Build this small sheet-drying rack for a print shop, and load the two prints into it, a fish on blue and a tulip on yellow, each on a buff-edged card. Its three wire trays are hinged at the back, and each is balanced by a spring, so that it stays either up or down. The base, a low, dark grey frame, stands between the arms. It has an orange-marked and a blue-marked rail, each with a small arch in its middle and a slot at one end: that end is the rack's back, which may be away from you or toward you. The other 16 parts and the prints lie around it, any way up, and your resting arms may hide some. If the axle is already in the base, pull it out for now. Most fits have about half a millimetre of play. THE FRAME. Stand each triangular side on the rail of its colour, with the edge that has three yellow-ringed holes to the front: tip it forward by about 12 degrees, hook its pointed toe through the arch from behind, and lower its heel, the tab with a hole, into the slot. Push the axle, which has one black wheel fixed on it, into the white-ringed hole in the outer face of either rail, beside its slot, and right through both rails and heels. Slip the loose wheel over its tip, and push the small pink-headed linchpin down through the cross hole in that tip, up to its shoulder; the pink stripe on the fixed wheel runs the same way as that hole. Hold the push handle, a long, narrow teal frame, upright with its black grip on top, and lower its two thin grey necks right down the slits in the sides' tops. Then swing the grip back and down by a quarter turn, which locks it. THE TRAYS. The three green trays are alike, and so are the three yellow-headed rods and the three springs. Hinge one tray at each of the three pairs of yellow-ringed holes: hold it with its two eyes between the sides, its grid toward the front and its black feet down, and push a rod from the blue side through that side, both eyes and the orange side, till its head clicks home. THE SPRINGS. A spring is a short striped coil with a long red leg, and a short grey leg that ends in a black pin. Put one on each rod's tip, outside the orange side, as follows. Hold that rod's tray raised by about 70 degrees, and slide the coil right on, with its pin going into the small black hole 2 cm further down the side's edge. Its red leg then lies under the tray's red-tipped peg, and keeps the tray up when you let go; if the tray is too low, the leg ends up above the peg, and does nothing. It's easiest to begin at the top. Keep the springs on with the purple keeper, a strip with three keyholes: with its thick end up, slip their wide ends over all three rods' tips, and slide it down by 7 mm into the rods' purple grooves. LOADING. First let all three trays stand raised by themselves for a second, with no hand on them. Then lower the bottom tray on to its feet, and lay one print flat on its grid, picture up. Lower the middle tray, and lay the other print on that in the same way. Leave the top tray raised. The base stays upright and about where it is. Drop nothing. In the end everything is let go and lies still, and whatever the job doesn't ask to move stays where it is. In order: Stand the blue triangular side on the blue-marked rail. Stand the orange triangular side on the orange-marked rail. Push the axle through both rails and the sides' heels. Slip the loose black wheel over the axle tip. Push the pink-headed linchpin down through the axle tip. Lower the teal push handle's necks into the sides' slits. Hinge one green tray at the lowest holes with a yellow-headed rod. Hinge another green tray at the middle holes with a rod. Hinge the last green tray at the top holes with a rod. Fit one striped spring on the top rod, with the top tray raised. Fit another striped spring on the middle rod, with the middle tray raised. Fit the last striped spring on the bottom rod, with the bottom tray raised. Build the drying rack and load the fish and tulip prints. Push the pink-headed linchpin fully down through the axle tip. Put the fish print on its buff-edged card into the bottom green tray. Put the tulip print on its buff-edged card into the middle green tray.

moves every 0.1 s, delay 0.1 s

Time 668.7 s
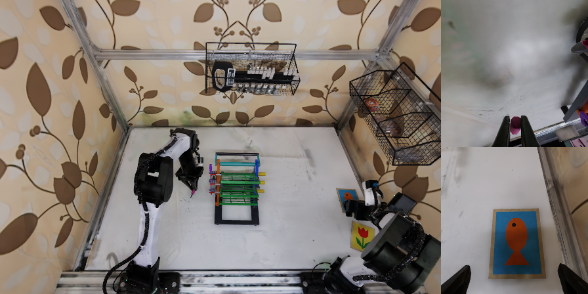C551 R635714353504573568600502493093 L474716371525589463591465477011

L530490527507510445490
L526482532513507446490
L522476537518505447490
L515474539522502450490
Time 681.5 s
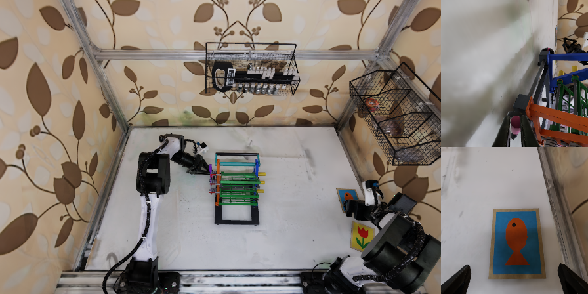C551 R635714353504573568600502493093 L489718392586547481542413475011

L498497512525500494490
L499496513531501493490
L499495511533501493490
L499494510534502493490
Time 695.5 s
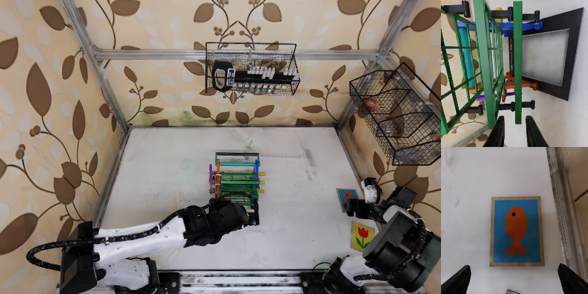C551 R635714351503583556600502493093 L504681336518569570497572431022

hold
R506504510502500498500 L503502501500500499500
R511508520503500497500 L507503503500500497500
R511517526503500497500 L508506506500500496500
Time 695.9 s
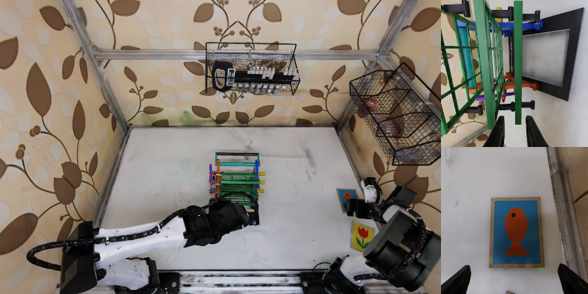C551 R635717354502583556600502494093 L505682337518569571498572431022

R511521527503501498500 L508507509500501496500
R507519520501501499500 L507509510
R505516514500502499500 L508509509499502499500
R503507507500502499500 L507508506
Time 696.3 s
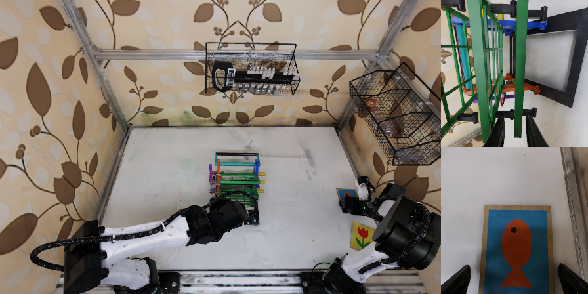C551 R635724359500583555600503496093 L505685340517568572500573431022

R502503502500502500500 L506507504498503500500
R502502499 L504505500498503500490
R502502499 L503505497497504501490
R502501499 L502505495493505502495
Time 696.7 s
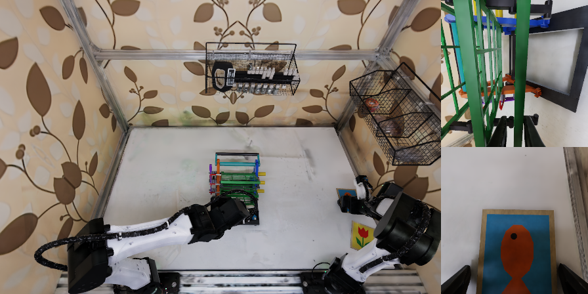C551 R635724360500583556600502496093 L505687341516568571500572431013

R501501499 L502505494490506502500
R501501499 L501502496486506503500
R501501498 L503497498484506502500
R501501498 L504491500483505501500
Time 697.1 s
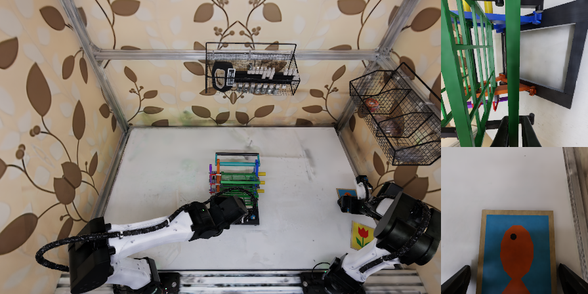C551 R635724360500583556600502496093 L504688342515575565498566425012

R501501498 L504491500482506501500
R501502498 L503491500482506501500
R501502498 L503490501482506501500
R500502498 L503490502483505500500
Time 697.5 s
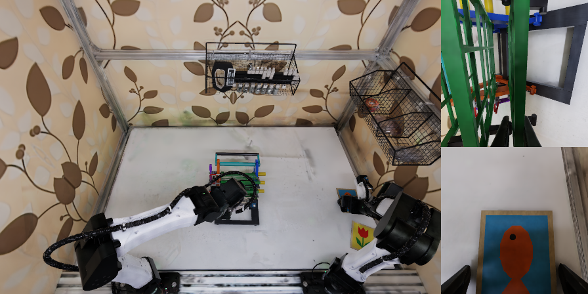C551 R636724360501583556600503495093 L504685345515583553499554416012

R500501499 L503489503483505500500
R499502499 L504489504485504499500
L504490504487504499500
L504490505491503499500
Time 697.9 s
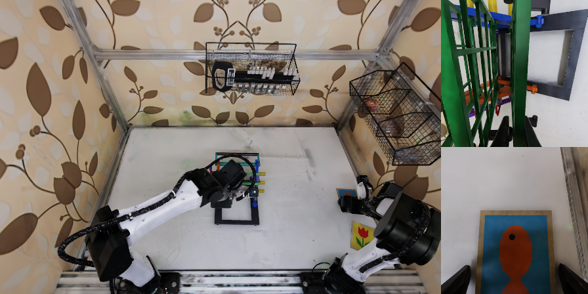C551 R636724360501583556600502495093 L505682350516589543500543410012

L504490506494503498500
L504493502496503498500
L503494498497503499500
R499501499 L503494497498503499500
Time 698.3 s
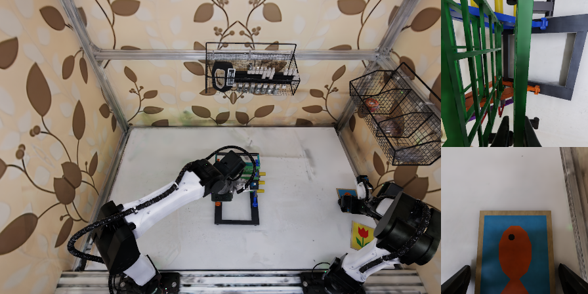C551 R636724360501583556600502494093 L505681352516590540501540409012

R499501499 L503494498498503499500
R499501499 L503494498498503499500
R499501499 L503494498498503499500
R499501499 L503495498499503498500
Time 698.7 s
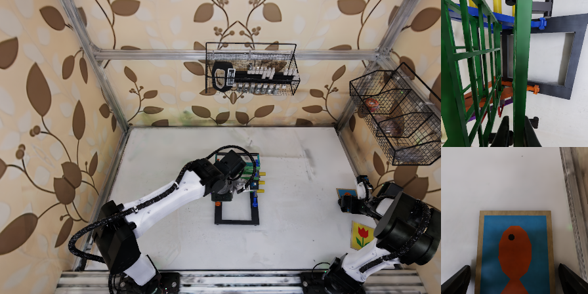C551 R636724360501583556600502494093 L505681352516591538500539408012

R499501499 L503496499
R499501499 L502497499
L502497500
L501497500
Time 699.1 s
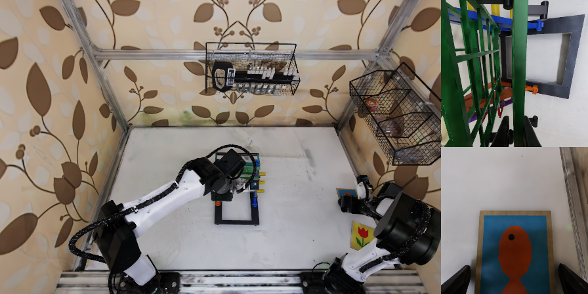C551 R636724360501583556600502494093 L505681352517591538498538408012

L501497500
L501497500
L501497501
L501497501
R499501499 L501497501
L501497501
L501497501
L501497501
L500498501
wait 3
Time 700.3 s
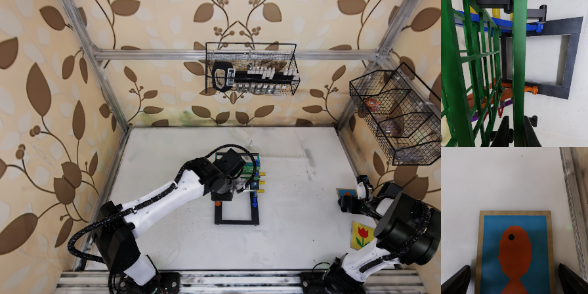C551 R636724360501583556600502495093 L506680352518591538499539408012

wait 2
R499501500500500500495
R500501500500500500495
R500500500500500500494
R500500500500500500494
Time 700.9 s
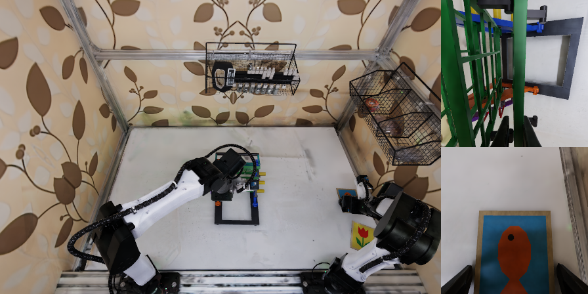C551 R636724360502583556600502495088 L506680352518591538499539408012

R499500500500500501494
R499500500500500501494
R499500500500500501494
R499500500500500501495
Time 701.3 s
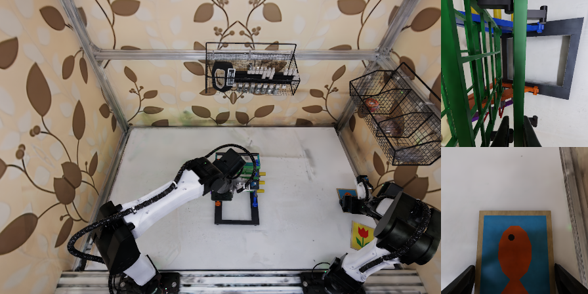C551 R636724360502583556600502495083 L506680352518591538499539408012

R499500500500500501495
R497498498499500502507 L501501498499500500511
R495496496498500503500 L502501496499500500511
R494491495497501503500 L501502496499500501506
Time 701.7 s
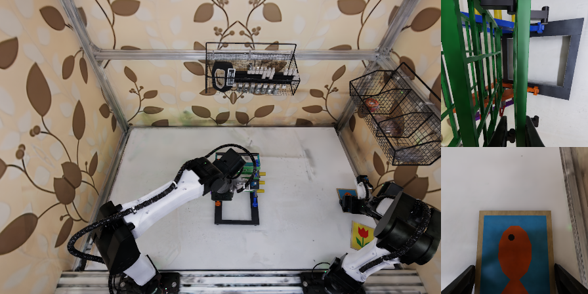C551 R636724360501583555600502495083 L506680352519590538499539408022

R492486495498501502500 L500502496
R491481496 L500502496
R492477499 L500502496
R495473504502501497500 L500502497
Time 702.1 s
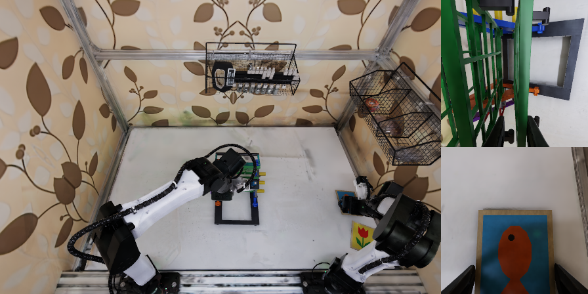C551 R632723356496586550599508494083 L506680352519590538499539408022

R498469507504501495500 L499502497
R501467510505501493500 L499502497
R503465513507501492500 L499502497
R506466515508500491500 L499502498
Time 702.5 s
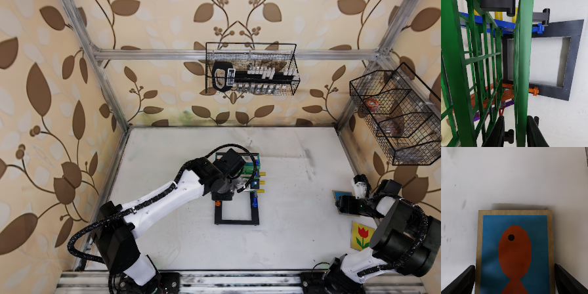C551 R628719355495587548599510494083 L506680352519590538499539408022

R509468516509500491500 L498502499
R511473515509500491500 L498501499
R511476515508500491500
R511478514508500492500
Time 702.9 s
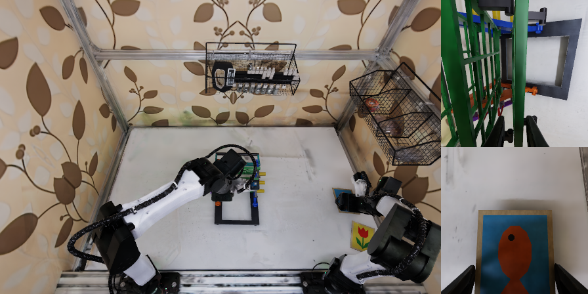C551 R627716356495587549599509494083 L506680351518591538499538408022

R511479514508500492500
R513478514508500492500
R513478514508500492500
R512480513508500492500
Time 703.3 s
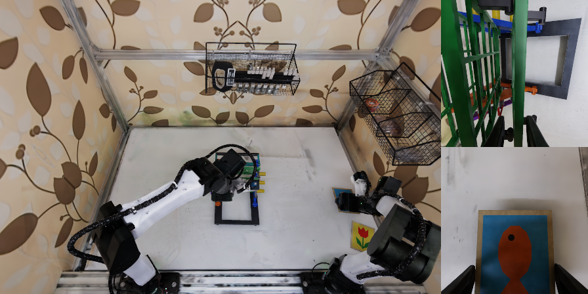C551 R628714357497586551600507494083 L506680351518591538499538408022

R509486510506500494500
R505494506503500496500
R503498504
R501500502
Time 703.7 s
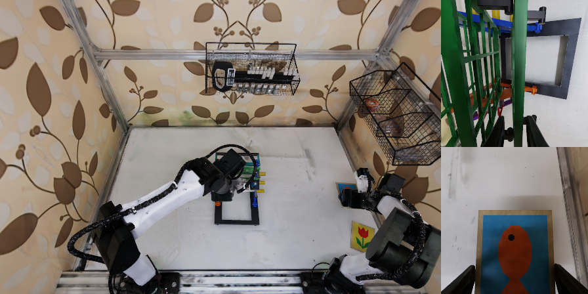C551 R630711359501583555600502494083 L506680351518591538499538408022

hold
hold
hold
hold
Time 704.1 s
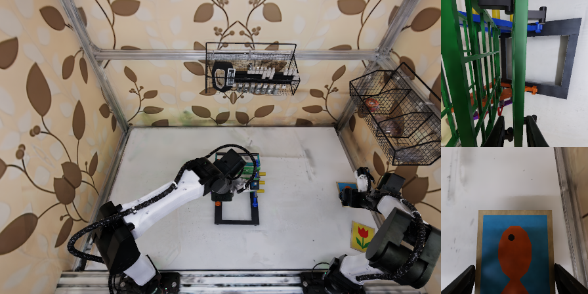C551 R630711360501583555600502494083 L506680351518591538499538408022

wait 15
L501499502501500500500
L501498504503499499500
L503499504506499499491
L504499503509499499491
L505501498507499498495
L503502494505499496500
L502500492505498494500
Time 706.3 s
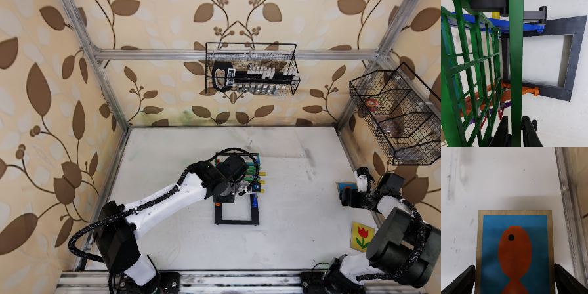C551 R630711360501583555600502494083 L507682351516590541498542409014

L501499489506498493500
L503502486507498492500
L503505484507499492500
L503507484506499492500
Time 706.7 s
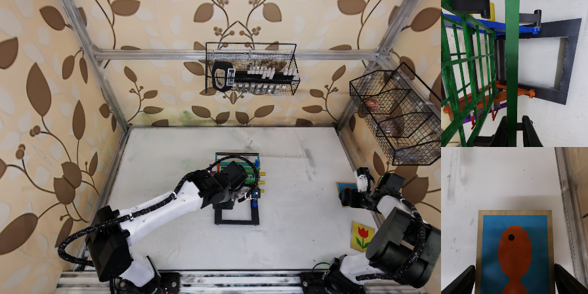C551 R630711360501583555600502494083 L507684346519587545499546411014

L503508485506499492500
L504509486506499492500
L504510486506500492500
L504511487506500492500
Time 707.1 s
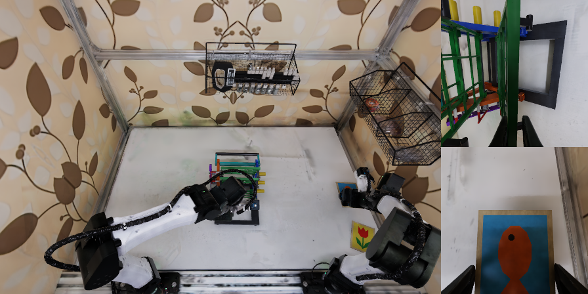C551 R630711360501583555600502494083 L507689340523585548500549413014

L504511489507500491500
L505512490507500491500
L505512491507500491500
L506512493507501491500
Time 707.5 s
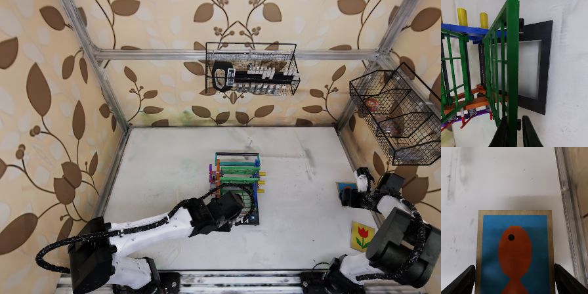C551 R630711360501583555600502494083 L507695335526582550499552415014

L506513494507501491500
L506513495507501491500
L506513496507501491500
L506513497506501492500
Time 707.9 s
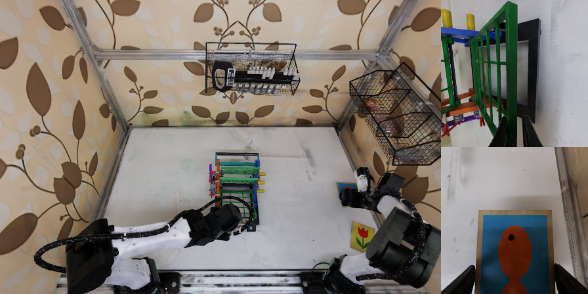C551 R630711360501583555600502494083 L507702332530580552498555417014

L505513497506502492500
L504512498505502493500
L502513498504502495500
L500512499503501497500
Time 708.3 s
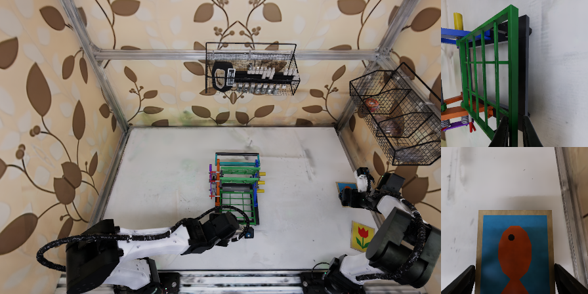C551 R630711360501583555600502494083 L507709330533577554498558418014

L498513498502501499500
L498510498
L498506499
L500502499
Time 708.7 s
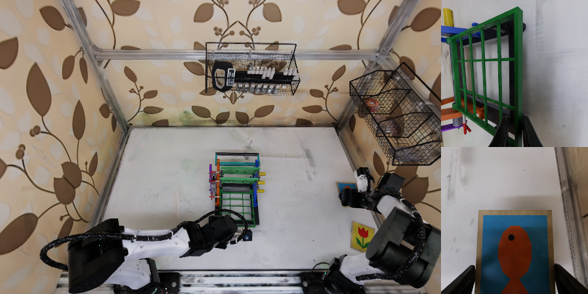C551 R630711360501583555600502494083 L506711330533578554498557418014

hold
L499502499
L499502500
hold
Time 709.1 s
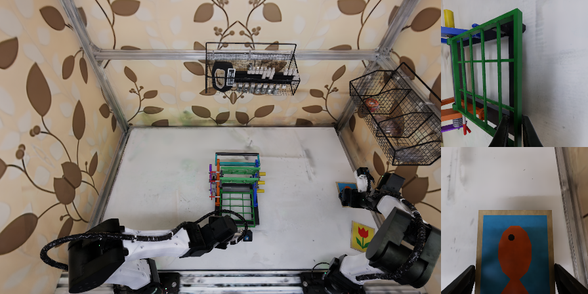C551 R630711360501583555600502494083 L506712330533577554498558419014

hold
hold
hold
hold
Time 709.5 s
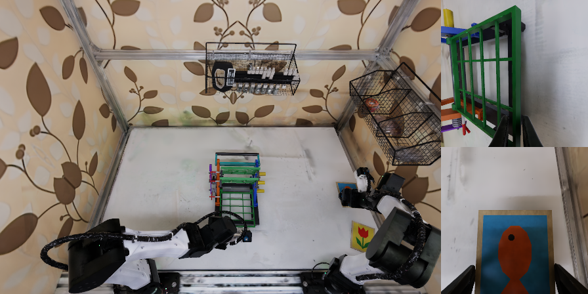C551 R630711360501583555600502494083 L506712330534576555498559419014

hold
hold
L500500499500500500505
L500500499500500500505
hold
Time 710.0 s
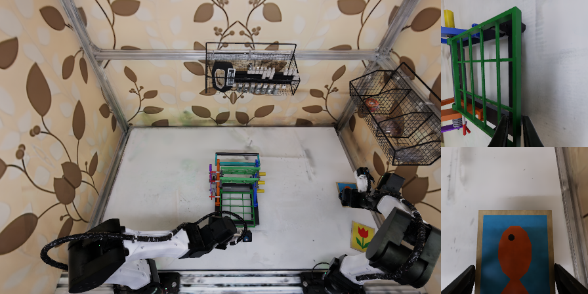C551 R630711360501583555600502494083 L506712330534576555498559419018

hold
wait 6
R492501500498505504500 L488499493498498504500
R483502501496509508500 L477498487497497508500
R468501503494512511500 L471491474492496507500
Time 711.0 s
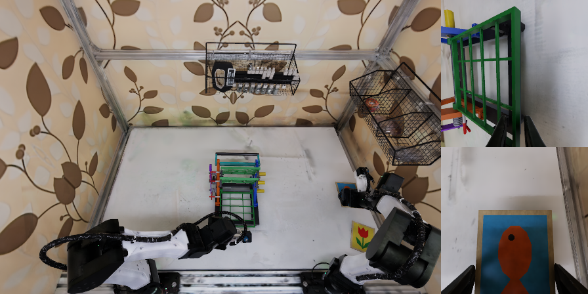C551 R627711360500584554600505493083 L505710328533577555498559419018

R459499504493513512500 L468486465488495506500
R451495504493514511500 L470481450474492499500
R449492503494514510500 L474477440462488493500
R448490499494515509500 L472476435456486491500
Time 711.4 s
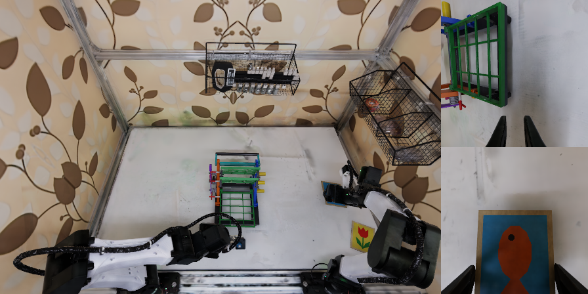C551 R607712362492588546598516487083 L498701315536584541507541409018

R449491496494515509500 L469478432454486493500
R450490491494516508500 L465478437459491497500
R451490489495516507500 L463475443464496498500
R452489485495517506500 L469472474483506500500
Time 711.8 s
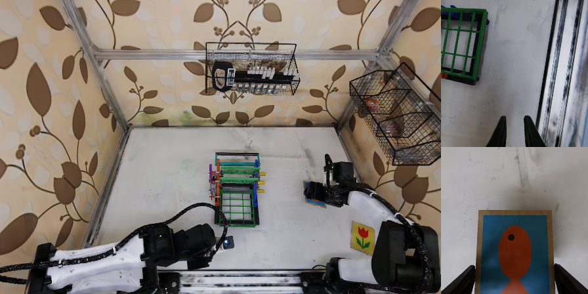C551 R589710360488591541596522481083 L491693301543588518518511402018

R453489482496517506500 L475471501499514501500
R456489477496517505500 L481475524512517504500
R458488475497518505500 L484480532518519507500
R461488471497518504500 L483483532518520510500
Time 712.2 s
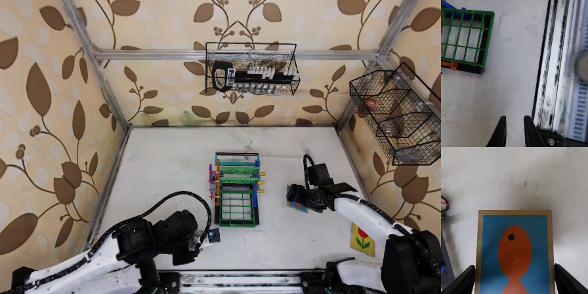C551 R571708352485592536593526473083 L484684307545586522513517402018

R463488469498519504500 L482483532518520511500
R467487466499519505500 L479484530517520512500
R469485465501520505500 L477484528516520513500
R475483463503518504500 L475483526515519514500
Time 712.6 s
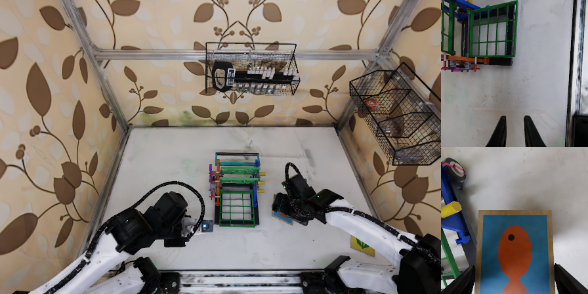C551 R555705339483593534589529466083 L476680319537586534501537407018

R479483462504515502500 L474483524513518514500
R478478474509506495500 L475485520510515513500
R474472487514497487500 L477486517508513512500
R463468509518488479500 L483489512505510508500
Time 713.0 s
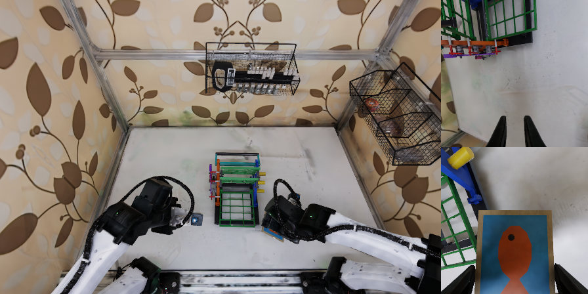C551 R545701325485592536591527469083 L466675328527586544488548413018

R455468524521482473500 L487490509503507506500
R448476529521481473500 L494493503500504502500
R443481526520480475500 L501494500499503499500
R452493527516485484500 L504496498498502498500
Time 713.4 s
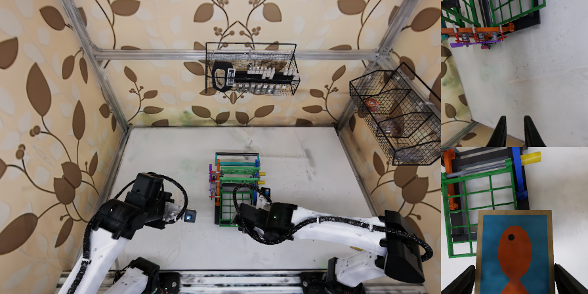C551 R524697329496588547599508493083 L462673331523585547483551416018

R463503530511491492500 L504496498497502497500
R485508529508498495500 L504496498497502497500
R494508528506502497500 L504496498497502497500
R498499524506503499500 L505496497498503498500
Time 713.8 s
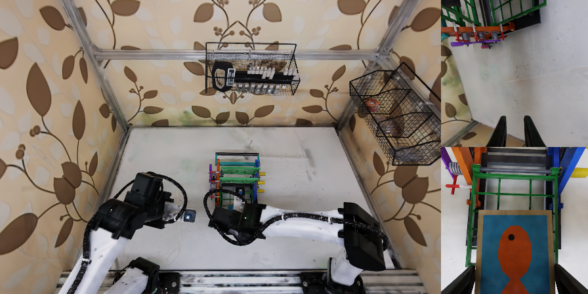C551 R516702333500586550600499502083 L462673331524585546484551415018

R499493519506503501500 L504498497498502498500
R499489515506502501500 L503499497
R499489513506502501500 L502500498
R499489513506502501500
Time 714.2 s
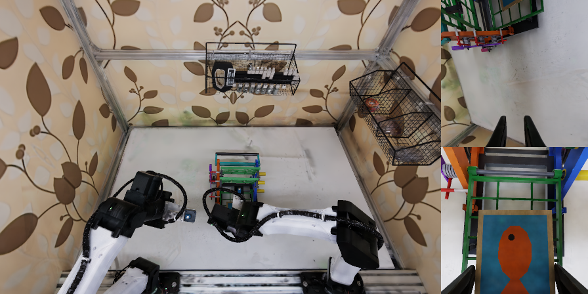C551 R516703334500586550600499502083 L463672330526586545483549415018

R500489513506503500500
R500490511505502500500
R500493508504502500500
R502498504
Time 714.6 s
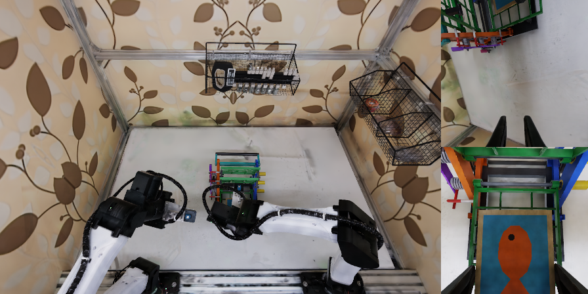C551 R515701337500584554600500500083 L463672330526586544483549415018

R502501501
hold
hold
R500502499
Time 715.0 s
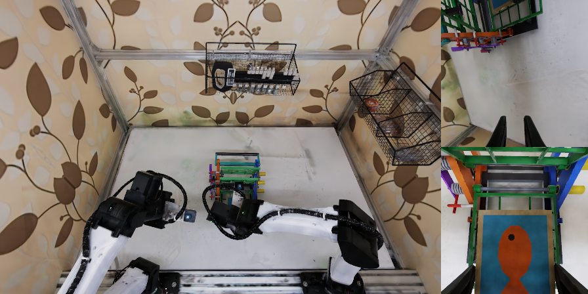C551 R515700338501583555600500500083 L463672330526586544483549415018

R500502499
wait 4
R498501501500500502500
R495502504501500503500
R495506506502500504500
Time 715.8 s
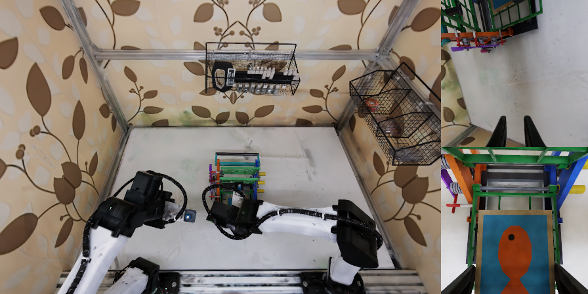C551 R515701338500583555600500500083 L463672330526586544483549415018

R495510507502500504500
R498514507
R500516507
R501516506
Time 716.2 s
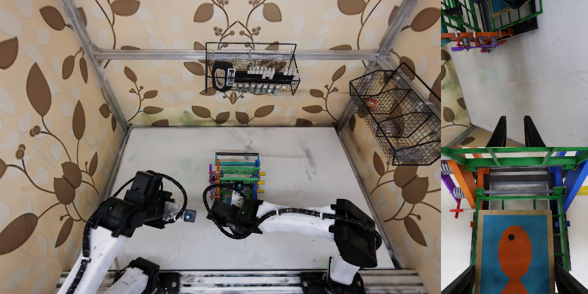C551 R514703340498582557600503498083 L463672330526586544483549415018

R502515505500499499500
R501514504
R501512503499499499500
R503511502
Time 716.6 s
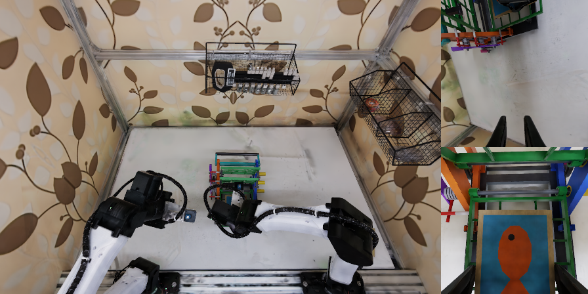C551 R514707342499582557600503498083 L463672330526586544483549415018

R504510501498499499500
R503508500
R502507499
R501507498
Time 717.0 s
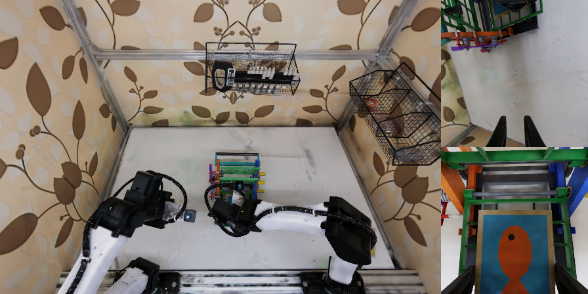C551 R515707343500582557600502498083 L463672330526586544483549415018

R501506497
R501506497
R501506497
R500506497
R499504498
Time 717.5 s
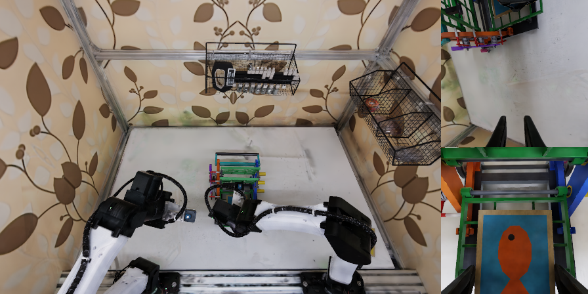C551 R515708342500583556600501498083 L463672330526586544483549415018

R499502499
hold
hold
hold
